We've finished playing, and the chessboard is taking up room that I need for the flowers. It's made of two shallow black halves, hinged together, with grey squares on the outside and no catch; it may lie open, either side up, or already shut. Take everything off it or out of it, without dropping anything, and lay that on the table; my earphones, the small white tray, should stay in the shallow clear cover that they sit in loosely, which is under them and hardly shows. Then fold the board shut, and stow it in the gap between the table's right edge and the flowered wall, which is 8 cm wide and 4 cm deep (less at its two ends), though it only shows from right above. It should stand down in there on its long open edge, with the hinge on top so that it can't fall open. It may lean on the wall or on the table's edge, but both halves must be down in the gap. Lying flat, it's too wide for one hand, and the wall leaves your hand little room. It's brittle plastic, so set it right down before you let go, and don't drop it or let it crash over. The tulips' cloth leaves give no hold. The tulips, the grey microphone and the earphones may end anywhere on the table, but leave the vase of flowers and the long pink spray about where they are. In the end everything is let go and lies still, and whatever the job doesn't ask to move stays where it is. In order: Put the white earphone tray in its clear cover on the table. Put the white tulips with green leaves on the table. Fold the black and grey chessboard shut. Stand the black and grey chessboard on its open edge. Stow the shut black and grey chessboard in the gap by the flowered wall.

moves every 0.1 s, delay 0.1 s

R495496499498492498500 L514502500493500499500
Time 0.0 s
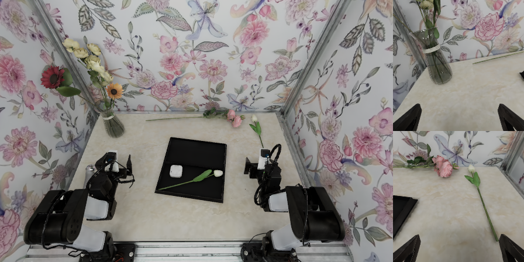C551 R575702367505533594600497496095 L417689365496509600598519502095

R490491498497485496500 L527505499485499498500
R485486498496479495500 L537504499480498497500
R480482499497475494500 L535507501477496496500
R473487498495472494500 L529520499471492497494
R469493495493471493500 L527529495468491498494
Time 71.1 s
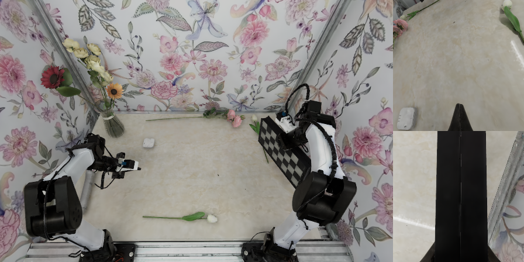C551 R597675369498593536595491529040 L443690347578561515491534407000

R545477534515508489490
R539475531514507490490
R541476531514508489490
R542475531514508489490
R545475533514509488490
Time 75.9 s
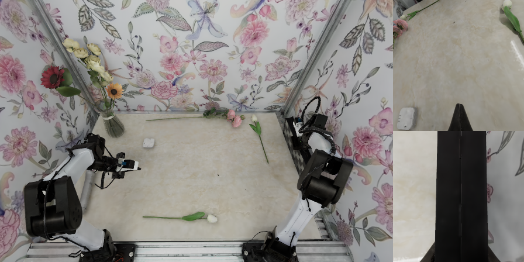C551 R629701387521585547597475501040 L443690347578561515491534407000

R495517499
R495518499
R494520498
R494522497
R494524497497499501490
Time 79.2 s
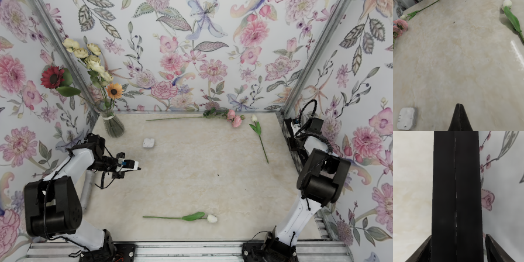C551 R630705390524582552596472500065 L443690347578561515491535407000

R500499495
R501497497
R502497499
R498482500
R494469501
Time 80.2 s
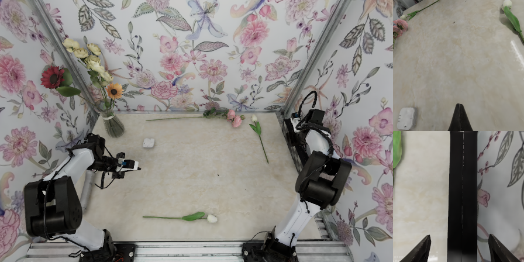C551 R625693389523583550596472503069 L443690347578561515491535407000

R471473488
R473479488
R477486487
R483492487500503500500
R486495489500503500500
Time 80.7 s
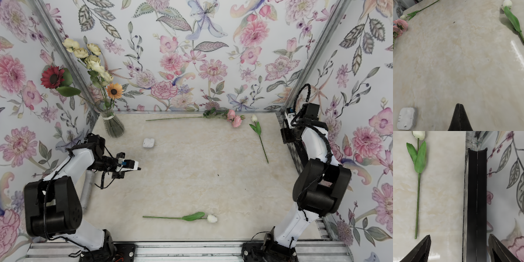C551 R614683386522583551596472504069 L443690347578561515491535407000

R489495492500503500500
R491493494501503500500
R492493494501503500500
R492493494502503500500
R492493494
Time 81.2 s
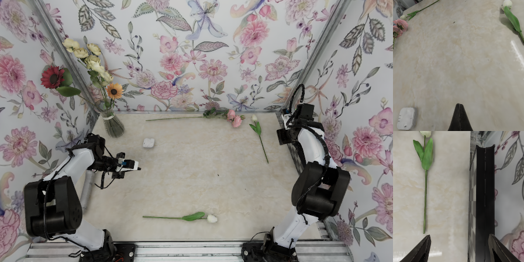C551 R609683384523584549596472503069 L443690347578561515491535407000

R493493494
R496494496
R499495497
R500496498
R500496498
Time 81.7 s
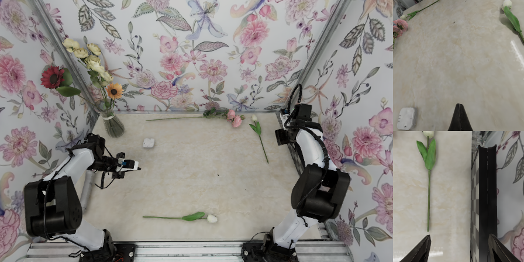C551 R607682383523584550596472503069 L443690347578561515491535407000

R500496498
R500496498
R500496498
R500497499
hold
hold
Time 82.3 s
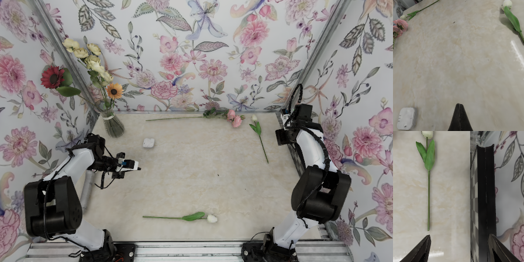C551 R607681382524583550596472501069 L443690347578561515491535407000

hold
hold
hold
hold
hold
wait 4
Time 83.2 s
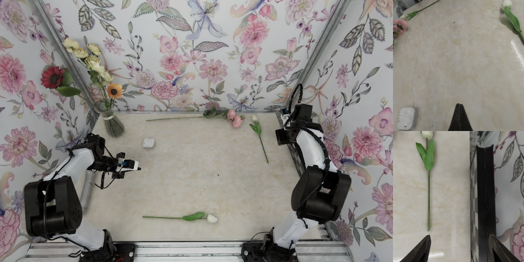C551 R607681383524583550596472501069 L443690347578561515491535407000

hold
hold
hold
hold
hold
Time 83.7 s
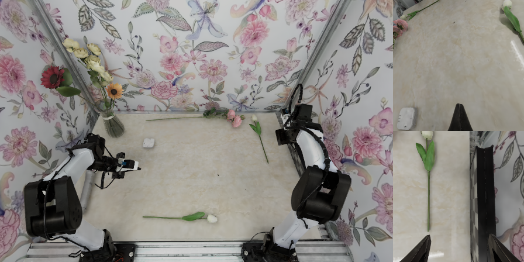C551 R607681383524583550596472501069 L443690347578561515491535407000

done
